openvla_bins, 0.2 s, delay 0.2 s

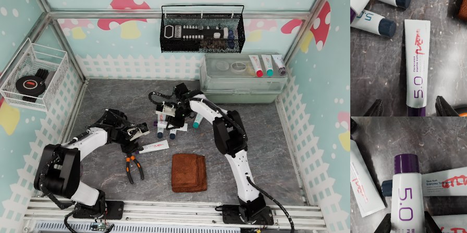R -32 42 1067, -58 54 61, 11 -70 71, 35. L -170 126 1006, 52 31 80, 35 78 -52, 55. Camera 970, 0 -56 -83

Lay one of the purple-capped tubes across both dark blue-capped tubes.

128 129 128 127 127 127 55 128 128 128 129 128 129 151
